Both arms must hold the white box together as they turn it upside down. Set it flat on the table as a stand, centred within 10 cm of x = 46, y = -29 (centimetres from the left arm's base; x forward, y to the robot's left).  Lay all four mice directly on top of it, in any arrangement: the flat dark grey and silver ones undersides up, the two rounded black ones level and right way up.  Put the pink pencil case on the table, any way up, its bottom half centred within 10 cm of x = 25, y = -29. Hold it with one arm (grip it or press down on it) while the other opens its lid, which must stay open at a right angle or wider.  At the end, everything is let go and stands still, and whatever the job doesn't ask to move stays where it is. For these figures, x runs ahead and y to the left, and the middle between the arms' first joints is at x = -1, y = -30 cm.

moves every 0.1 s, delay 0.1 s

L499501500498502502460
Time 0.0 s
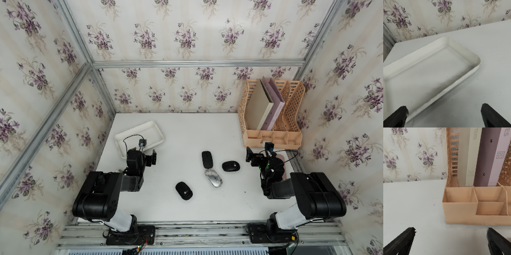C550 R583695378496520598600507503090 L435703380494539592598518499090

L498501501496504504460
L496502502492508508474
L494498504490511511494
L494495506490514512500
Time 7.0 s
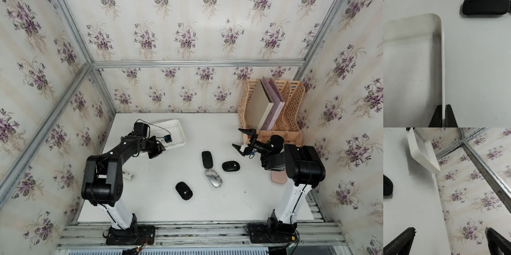C550 R556688389414502550522411541090 L463703379552577537531523408002

R487504501510488495500 L537475486503507498499
R490502501508491496500 L530476488504506498499
R490501501509491496500 L531475488504506497499
R489503500508490496500 L531473490504506497499
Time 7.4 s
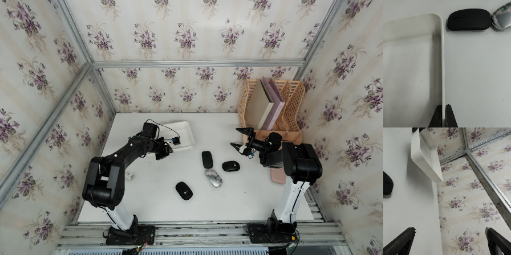C550 R553687390410501543515407533090 L474701375555577532524523406002

R488504502509488496500 L536472488504507497499
R490504501506491497500 L529472491505506497499
R490504500507491497500 L531468493506506496499
R489504500508490497500 L533464495507506496499
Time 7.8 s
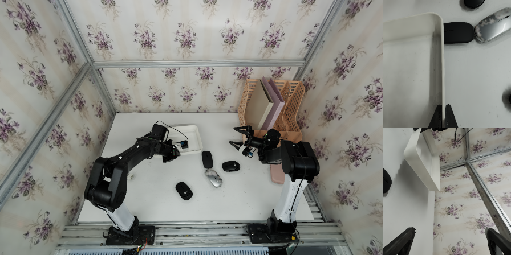C550 R551687391406500535509403524090 L484701370556578526516520404002

R488504502510488496500 L540462495507507496499
R491505501506491497500 L532464497507506495499
R492505500506492498500 L529466497506505495499
R492506500505492498500 L524470497505504496499
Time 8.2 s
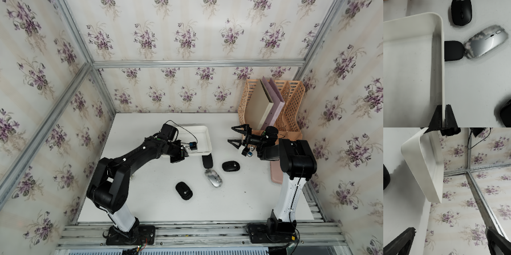C550 R548686392404500526504401513090 L494697366558578523509522403002

R491505501505492498500 L526470497505504496499
R492504501505492498500 L526471497505505496499
R493505500503494499500 L521474499504504496499
R494507500501495499500 L516478500504502496499
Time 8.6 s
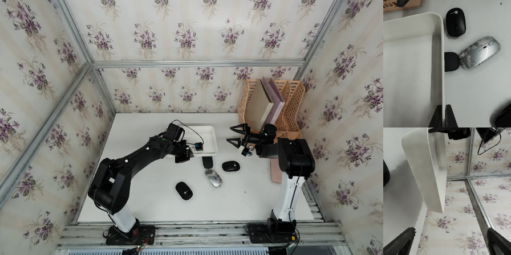C550 R547685392402500520501400505090 L501694364560577522505523403002

R494507500500496500500 L513480502503502497499
R495505500501496500500 L512482502503502497499
R495504501501496500500 L513481502504502496499
R495503501501496499500 L514481501504503496499
